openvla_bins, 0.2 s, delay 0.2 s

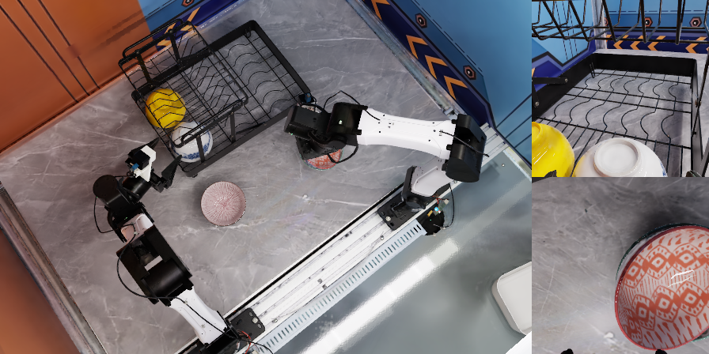R 109 -75 1345, -18 11 98, 94 -28 21, 39. L -247 -65 1357, 59 -76 28, 81 58 -13, 68. Camera 1426, 0 -28 -96

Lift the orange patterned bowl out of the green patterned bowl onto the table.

130 127 128 128 128 130 115 128 128 128 128 128 128 188
